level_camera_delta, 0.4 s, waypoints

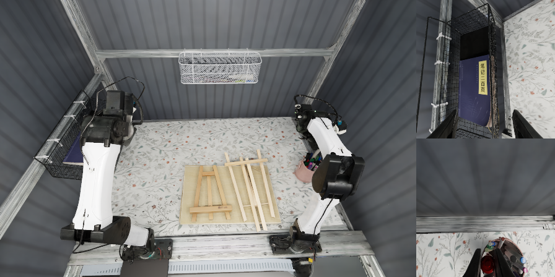R 522 651 501, 76 64 1, 0 1 -100, 14. L -334 468 425, -55 62 55, 74 67 -1, 58. Camera 876, -1 77 64, 100 1 0

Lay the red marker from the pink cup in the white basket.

R500400494499474499486 L500500500500500500499
